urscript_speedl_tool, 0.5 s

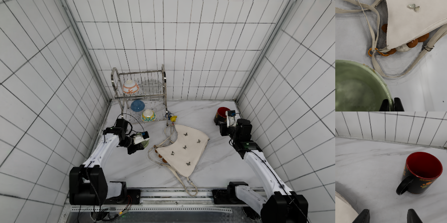R 344 674 479, -8 45 89, 99 -4 11, 41. L -149 763 360, 56 82 11, 28 -5 -96, 5. Camera 882, 0 76 65, 100 -1 0

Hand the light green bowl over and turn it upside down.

speedl(in_tool([0.126, -0.243, -0.014, 0.94, -0.24, -0.77]), a=5) # right
rq_move(161) # right
speedl(in_tool([0.191, 0.096, 0.026, -0.07, -0.02, 0.09]), a=5) # left
rq_move(255) # left
